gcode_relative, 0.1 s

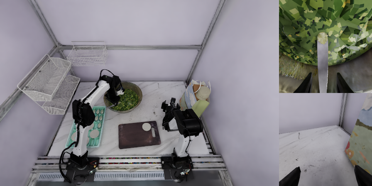R 412 -328 83, 92 -33 -19, -33 -94 2, 93. L 389 133 120, -3 1 -100, -65 -76 2, 37. Camera -131 -60 876, 64 -1 -77, -1 -100 0

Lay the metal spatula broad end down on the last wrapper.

T2 G91 G1 X-0.1 Y0.1 Z-2.3 A0.0 B0.0 C0.0 S35.4
